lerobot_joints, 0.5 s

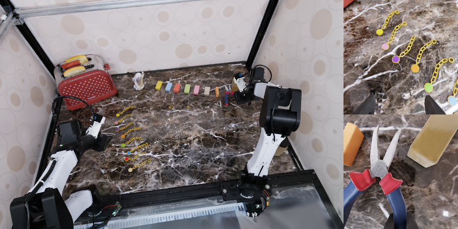R joints -15 110 70 -21 -12 -24, 445 -399 43, 51 6 -86, 19 -98 4, 13. L joints 8 60 28 -19 26 28, 274 270 89, 62 -35 -70, -48 -87 1, 59. Camera -178 -2 859, 57 -4 -82, -11 -99 -2
{"right_j1.pos": -15.2, "right_j2.pos": 110.3, "right_j3.pos": 70.3, "right_j4.pos": -20.9, "right_j5.pos": -11.7, "right_j6.pos": -24.5, "right_grip.pos": 14, "left_j1.pos": 8.1, "left_j2.pos": 59.7, "left_j3.pos": 27.5, "left_j4.pos": -19.3, "left_j5.pos": 26.0, "left_j6.pos": 27.7, "left_grip.pos": 64}

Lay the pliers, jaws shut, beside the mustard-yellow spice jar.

{"right_j1.pos": -14.7, "right_j2.pos": 115.6, "right_j3.pos": 74.3, "right_j4.pos": -23.4, "right_j5.pos": -11.4, "right_j6.pos": -23.5, "right_grip.pos": 0, "left_j1.pos": 8.3, "left_j2.pos": 59.2, "left_j3.pos": 27.3, "left_j4.pos": -17.5, "left_j5.pos": 26.6, "left_j6.pos": 27.2, "left_grip.pos": 65}
